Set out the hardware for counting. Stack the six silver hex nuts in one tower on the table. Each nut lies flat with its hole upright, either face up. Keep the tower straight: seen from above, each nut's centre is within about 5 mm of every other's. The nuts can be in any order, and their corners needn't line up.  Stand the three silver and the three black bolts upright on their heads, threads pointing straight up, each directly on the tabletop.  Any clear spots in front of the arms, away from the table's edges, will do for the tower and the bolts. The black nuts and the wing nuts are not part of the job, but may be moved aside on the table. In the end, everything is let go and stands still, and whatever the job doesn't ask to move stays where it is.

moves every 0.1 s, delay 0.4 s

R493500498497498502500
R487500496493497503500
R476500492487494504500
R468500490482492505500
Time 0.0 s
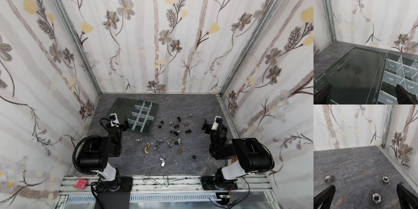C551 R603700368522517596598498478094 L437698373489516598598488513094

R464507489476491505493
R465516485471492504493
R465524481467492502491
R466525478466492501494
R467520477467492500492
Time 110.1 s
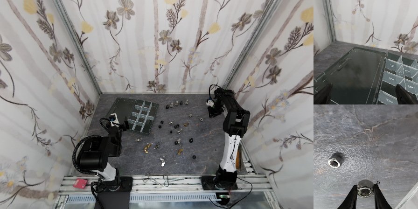C551 R611717388500600494598501517023 L437698373489516598598488513094

R486494507506506500490
R487494506505505500490
R487494505505504500490
R486494505505503500490
R486495504504502500490
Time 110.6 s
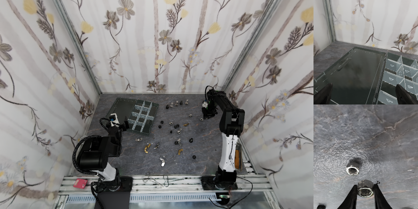C551 R602721387500600492600501504023 L437698373489516598598488513094

R487494505504502500490
R489493505504501500490
R491493504504500500490
R492493503503500501490
R493493502503499501490
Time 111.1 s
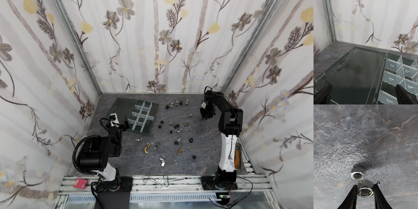C551 R599723387500600493600500498023 L437698373489516598598488513094

R493492502503499501490
R494492502503499500490
R494491502503499500490
R496491503503499500490
R498491503
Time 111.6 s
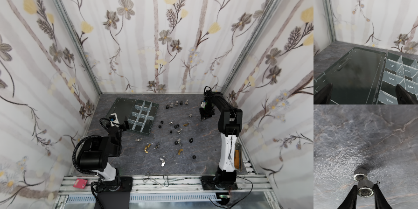C551 R598723387500600493600500497023 L437698373489516598598488513094

R500494502
R501497501
hold
hold
hold
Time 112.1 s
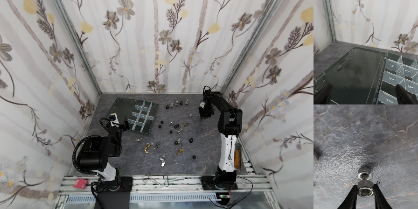C551 R596721388500600496600500498023 L437698373489516598598488513094

R500504501
R499507501
R499507502
R499510501
R499513500
R499515499
R499513498
R499511499
R499510499
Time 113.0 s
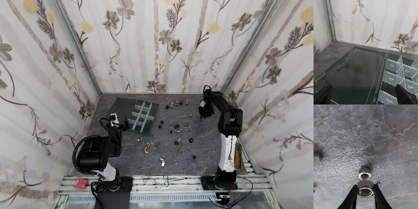C551 R596721389500600497600500498023 L437698373489516598598488513094

R499509498
R499509498
R499509498
R499508498
R499508498
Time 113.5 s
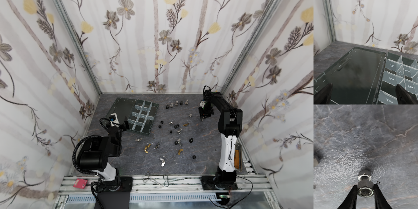C551 R596722389500600498600500498023 L437698373489516598598488513094

R499508498
R500507498
R500504499
hold
hold
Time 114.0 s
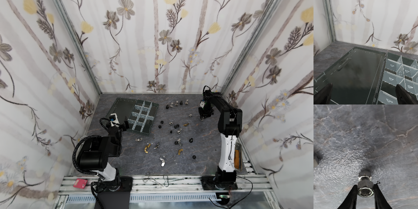C551 R596723389500600498600500498023 L437698373489516598598488513094

hold
hold
R500499500500500500514
R500499500500500500514
R500499500500500500512
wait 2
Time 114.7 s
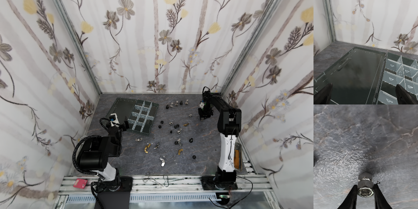C551 R596725388500600496600500498023 L437698373489516598598488513094

hold
R500483500
R500468500
R490454500501502500500
R479448497501504500500
R465462490499506500500
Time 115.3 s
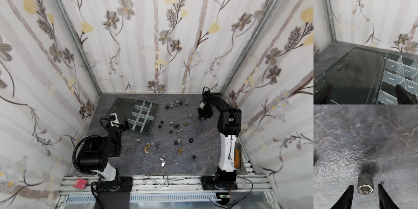C551 R596725388500600496600500498035 L437698373489516598598488513094

R457475486499507500500
R459484486499508500500
R461485489501510500505
R462485490502511500505
R463485491503511500500
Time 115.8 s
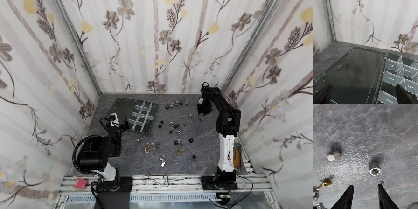C551 R589713390500600497600499495035 L437698373489516598598488513094

R460485491503511501500
R459485491503512501500
R461485493503512501500
R460488494503512501506
R459493496503511501506
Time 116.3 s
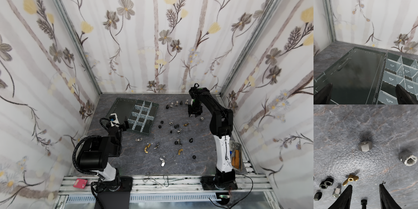C551 R571713386501600495599498488040 L437698373489516598598488513094

R460501496502511500500
R461510495501511500500
R466516495500511500500
R472515497500510500500
R477512501502509500500
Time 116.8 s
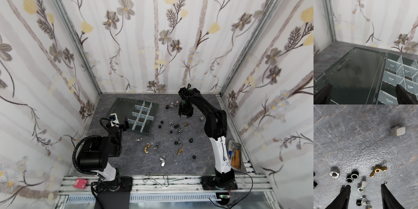C551 R554711383500600498597500477045 L437698373489516598598488513094

R482507504502507501500
R485505505503505501500
R487504506503504501500
R488504504502504501500
R488504504502503501500
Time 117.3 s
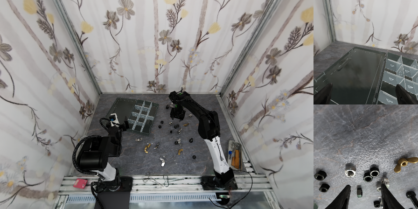C551 R541717379501600496595498469045 L437698373489516598598488513094

R489504504502503500500
R490504504502502500500
R490503504502502501500
R493503503
R495501504
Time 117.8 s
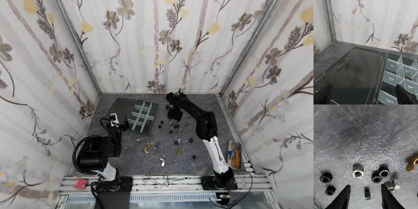C551 R537719379500600497593498464045 L437698373489516598598488513094

R497500504
R497500504
R498500504
R498500504
R498500503
